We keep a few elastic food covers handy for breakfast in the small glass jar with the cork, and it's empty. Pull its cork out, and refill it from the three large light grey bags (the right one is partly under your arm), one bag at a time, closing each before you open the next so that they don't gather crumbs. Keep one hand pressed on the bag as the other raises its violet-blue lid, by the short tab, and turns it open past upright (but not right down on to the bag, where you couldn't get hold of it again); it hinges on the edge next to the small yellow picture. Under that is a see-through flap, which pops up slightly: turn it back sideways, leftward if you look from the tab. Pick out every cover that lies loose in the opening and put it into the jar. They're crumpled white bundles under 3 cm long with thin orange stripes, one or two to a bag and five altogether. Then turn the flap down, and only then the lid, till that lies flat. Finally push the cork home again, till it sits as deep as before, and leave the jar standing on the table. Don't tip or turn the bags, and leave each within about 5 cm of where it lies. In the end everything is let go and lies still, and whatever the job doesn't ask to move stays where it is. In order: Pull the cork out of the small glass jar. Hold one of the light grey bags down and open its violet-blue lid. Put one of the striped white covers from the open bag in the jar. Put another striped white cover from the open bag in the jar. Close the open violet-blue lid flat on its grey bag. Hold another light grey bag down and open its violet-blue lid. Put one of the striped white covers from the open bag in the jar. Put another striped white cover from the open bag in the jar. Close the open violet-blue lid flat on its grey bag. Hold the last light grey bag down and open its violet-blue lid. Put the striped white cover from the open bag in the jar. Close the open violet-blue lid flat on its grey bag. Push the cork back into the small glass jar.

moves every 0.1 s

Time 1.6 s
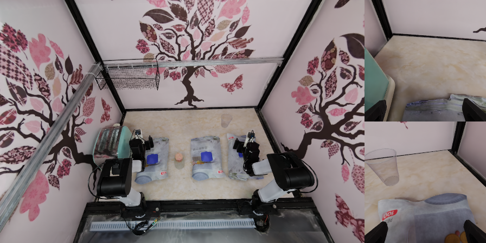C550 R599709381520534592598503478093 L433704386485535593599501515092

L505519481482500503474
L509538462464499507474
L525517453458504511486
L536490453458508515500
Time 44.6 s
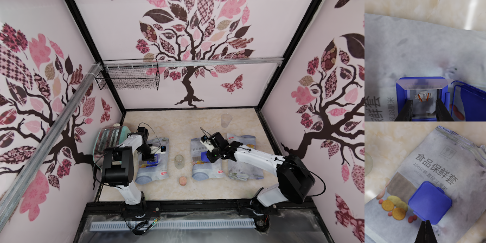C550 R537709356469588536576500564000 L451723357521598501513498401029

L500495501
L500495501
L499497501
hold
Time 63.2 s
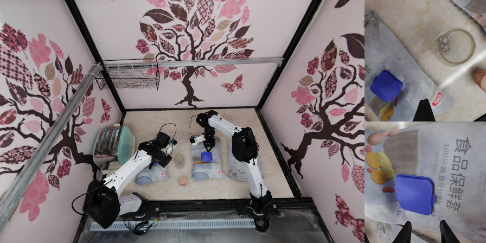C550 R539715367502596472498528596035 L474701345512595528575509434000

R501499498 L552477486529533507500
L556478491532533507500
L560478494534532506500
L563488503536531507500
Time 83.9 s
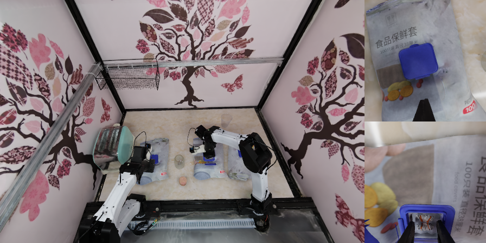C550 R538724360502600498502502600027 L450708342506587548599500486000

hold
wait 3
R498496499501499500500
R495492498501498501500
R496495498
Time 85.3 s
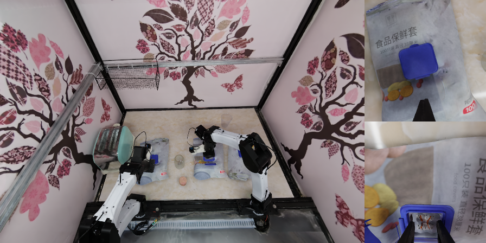C550 R538724359502600498502502600027 L450708342506587548599500486000

R500499498
R500497500
R499496501
R499496501
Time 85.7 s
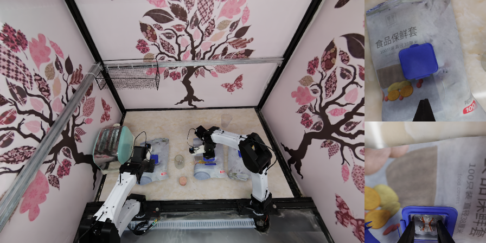C550 R538724359502600498502502600027 L450708342506587548599500486000

R499496501
R500498500
hold
hold
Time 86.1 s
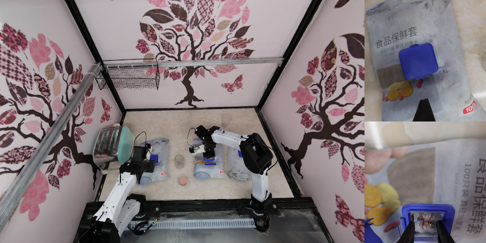C550 R538723359501600499502501600027 L450708342506587548599500486000

hold
R500502500
R499503501
R500506501
R500508500
R501510499
R501511499
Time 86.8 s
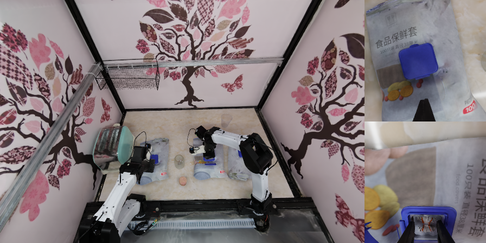C550 R538724359501600499502501600027 L450708342506587548599500486000

R500511500
R499511501
R499509501
R500509500
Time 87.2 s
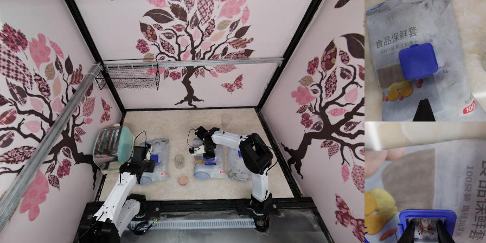C550 R537725359500600500502500600027 L450708342506587548599500486000

R501509499
R501509499498500498500
R501508499497500498500
R501508499497500498500
R501508499498500498500
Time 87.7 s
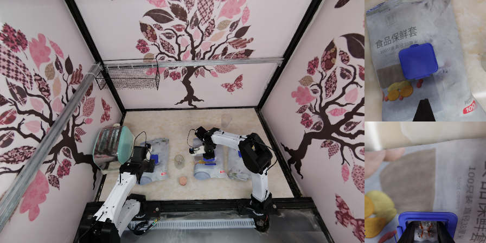C550 R538727359501600499502501600027 L450708342506587548599500486000

R501505499
hold
hold
hold
R499500501500500500494
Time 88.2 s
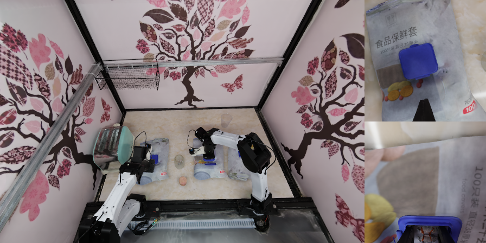C550 R538728359501600498502502600026 L450708342506587548599500486000

R499500501500500500494
R500500501500500500488
R500500500500500500488
R500500500500500500488
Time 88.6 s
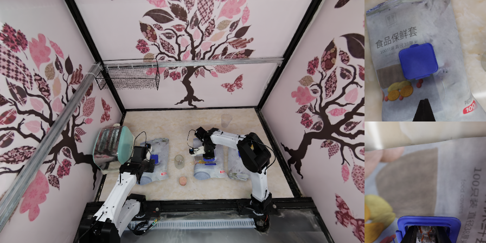C550 R538728359501600498502502600022 L450708342506587548599500486000

R500500500500500500494
R500500500500500500494
R504490498497501498494
R508479496495501496504
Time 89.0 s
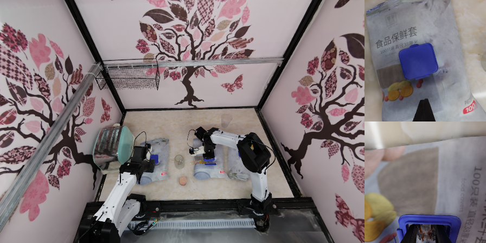C550 R538727359502600498502502600022 L450708342506587548599500486000

R503461494495502496500
R499449490496503497500
R487438488498503499500
R475430486501504501500
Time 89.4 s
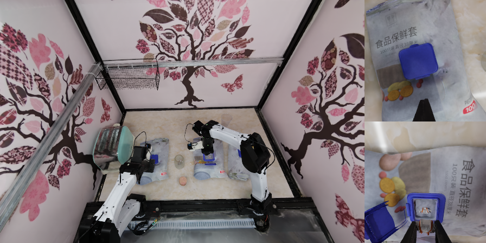C550 R535715360503600496502504600022 L450708342506587548599500486000

R459435485503504504500
R451447483503505504500
R443475479501505503500
R436498477499505502500
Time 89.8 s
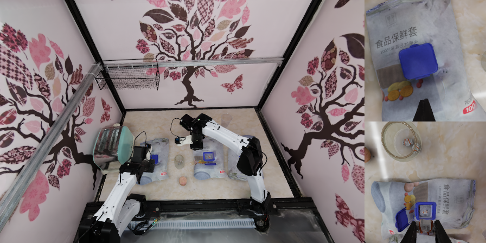C550 R513694357494600505501495600022 L450708342506587548599500486000

R434518477499504501500
R434523480500503503500
R456523487500504502500
R477521493500504501500
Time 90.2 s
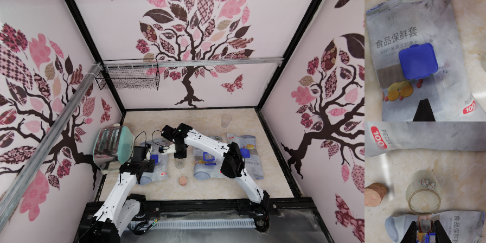C550 R494702349494600503498497600022 L450708342506587548599500486000

R493512499500505500500
R499506504500505501500
R499504504501504501500
R499505504501503501500
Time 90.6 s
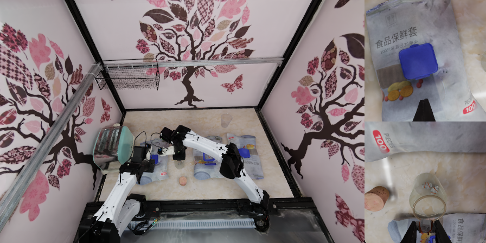C550 R493703348494600503500497600022 L450708342506587548599500486000

R500505504
R501504504
R500501504
R500499504
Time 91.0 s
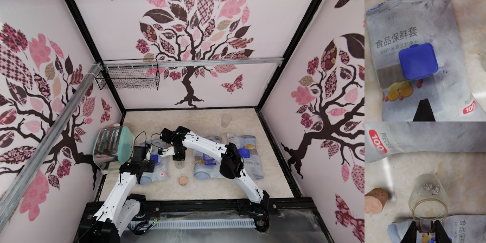C550 R493705348495600503501497600022 L450708342506587548599500486000

R500497503
R501497502
R502497501
R502498501
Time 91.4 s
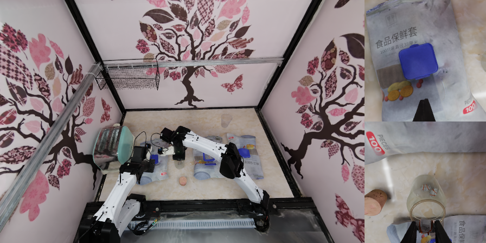C550 R493705349494600503502497600022 L450708342506587548599500486000

R501497500
R500496500
R500496500
R500496500
R500499503
R501503507
R502505506
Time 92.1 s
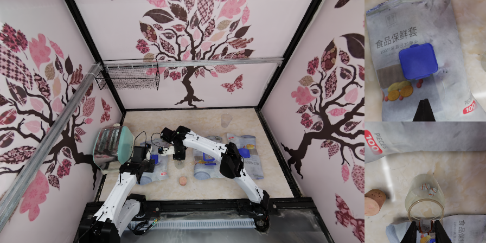C550 R493706350494600504503496600022 L450708342506587548599500486000

R502507504500500500500
R501505501
hold
R498498500500499501514
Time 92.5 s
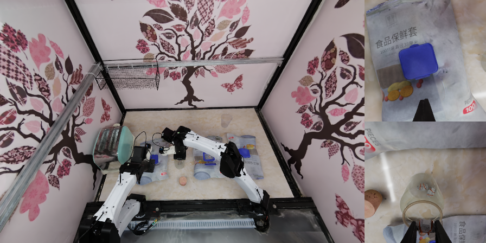C550 R494708350495600503504497600024 L450708342506587548599500486000

R499498499500499501506
R499498499
R499498499
R499498499
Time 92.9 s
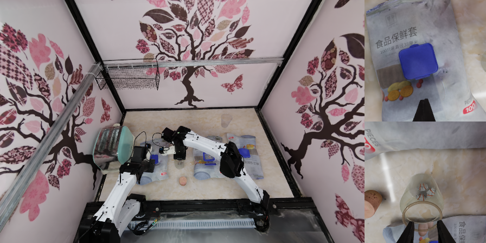C550 R494708350495600503504497600029 L450708342506587548599500486000

R499498499
R499498499
R501491498499499499500
R503485497498500497500
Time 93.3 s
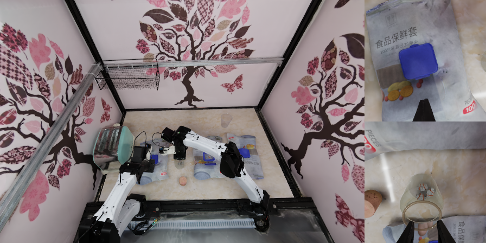C550 R494707350494600504503496600029 L450708342506587548599500486000

R497478501500498500500
R491481504501497502500
R516495504498496497500
R539505505496496493500
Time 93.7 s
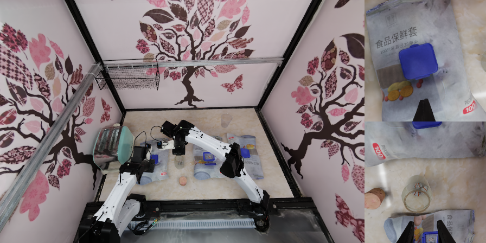C550 R493696352490599507501493600029 L450708342506587548599500486000

R562508512496498492500
R568494521500499498500
R563501525503498502500
R557517523503497502500
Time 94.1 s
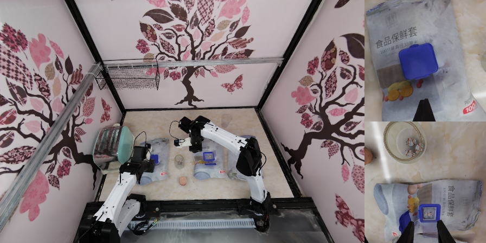C550 R518697356496600504502497600029 L450708342506587548599500486000

R554544516500496499500
R553562513498497496500
R545560510497498497500
R536549511498499498500
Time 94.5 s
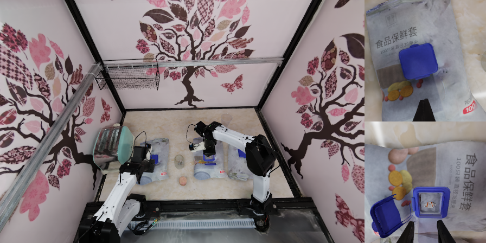C550 R537712357502600498503502600029 L450708342506587548599500486000

R518532509
R506524505501498501500
R499515502
R498508502
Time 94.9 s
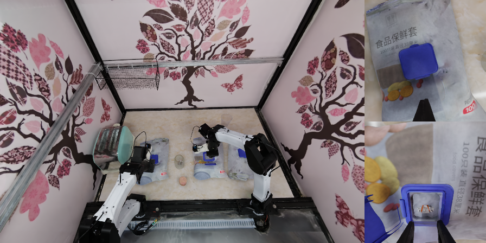C550 R542721359501600499503501600029 L450708342506587548599500486000

R499506501
R500505499
R500506497
R501506496
R501505497
R501505497
R501505498
R501505497
R501504498
R501504498
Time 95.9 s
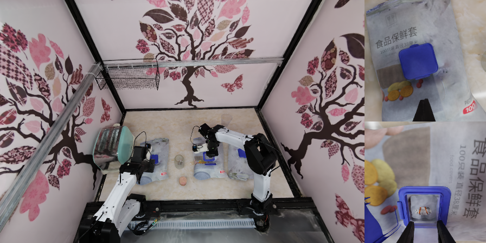C550 R542721360501600500502500600029 L450708342506587548599500486000

R501504498
R500502498
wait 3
R497499499
R494499498501499500500
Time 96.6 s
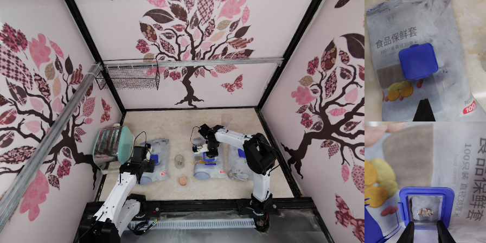C550 R542722359502600498502502600029 L450708342506587548599500486000

R495502498
R497505498500500500500
R499505500
R499503502
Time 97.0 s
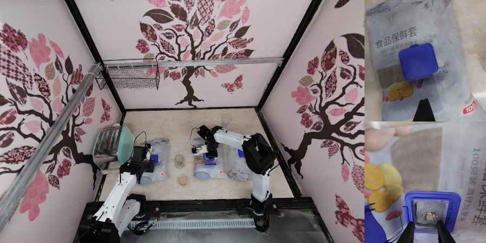C550 R542723358502600497500503600029 L450708342506587548599500486000

R499501503
R499500503
R499500503
R499500503
R499500503
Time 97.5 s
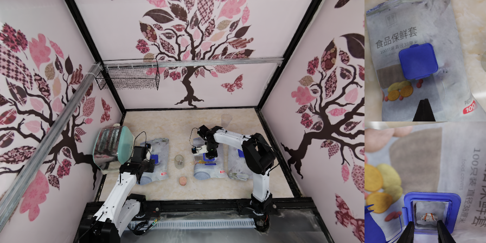C550 R541723358502600497500503600029 L450708342506587548599500486000

R499500502
hold
hold
hold
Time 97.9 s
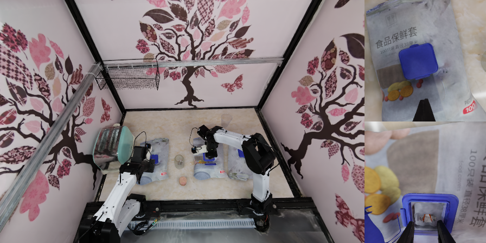C550 R541723359502600498501502600029 L450708342506587548599500486000

hold
R502502502
R504503504
R503506503
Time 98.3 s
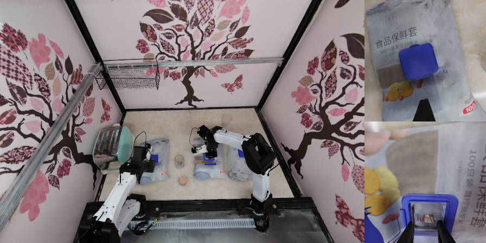C550 R541723359501600498501502600029 L450708342506587548599500486000

R503508501
R503509500
R502509501
R501508502
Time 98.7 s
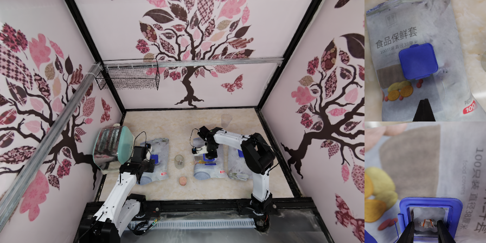C550 R542726359502600498501502600029 L450708342506587548599500486000

R501508502
R501506501
R501504501
R501502501
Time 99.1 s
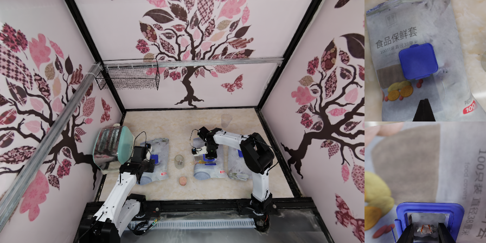C550 R541727359501600498501502600029 L450708342506587548599500486000

R502502501
R502502501
R501501501
hold
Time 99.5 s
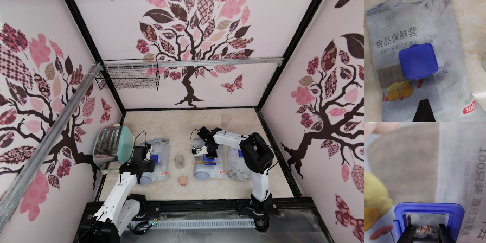C550 R542727359502600498502502600029 L450708342506587548599500486000

hold
hold
hold
R500500500500500500494
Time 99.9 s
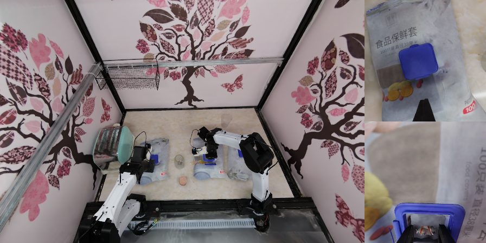C550 R542728359502600498501502600029 L450708342506587548599500486000

R500500500500500500494
R500500500500500500488
R500500500500500500488
R500500500500500500488
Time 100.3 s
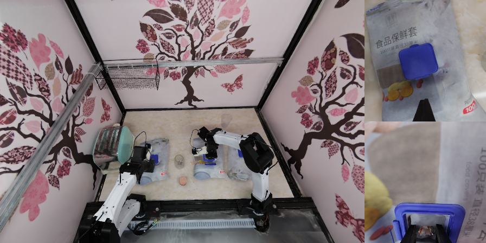C550 R542728359502600498501502600023 L450708342506587548599500486000

R500500500500500500494
R500500500500500500494
R502489498498501498494
R505479495495502496504
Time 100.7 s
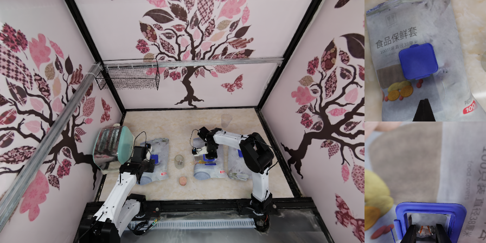C550 R542727358503600497501503600023 L450708342506587548599500486000

R498461494496503497500
R490448493497504498500
R474439487499504499500
R460433482500504500500
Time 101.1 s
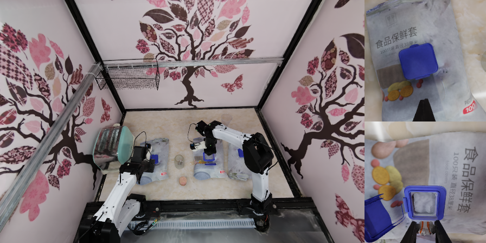C550 R539716360503600496503504600023 L450708342506587548599500486000

R445434481502503503500
R440441483503504504500
R439468482501505503500
R438489481500506502500
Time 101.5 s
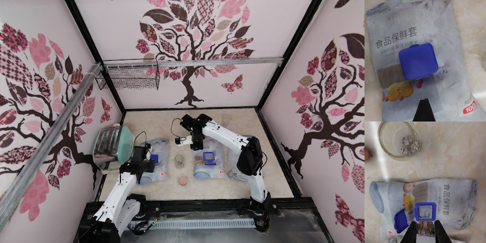C550 R517695358495600504501496600023 L450708342506587548599500486000

R436511478500505502500
R433521479500503503500
R452522484500503502500
R470519490501503501500
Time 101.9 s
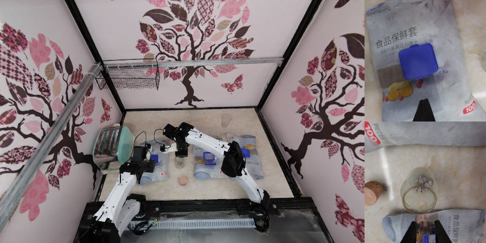C550 R495703351495600503500497600023 L450708342506587548599500486000

R488508495501504501500
R494499500502504502500
R496498501502503501500
R497498501
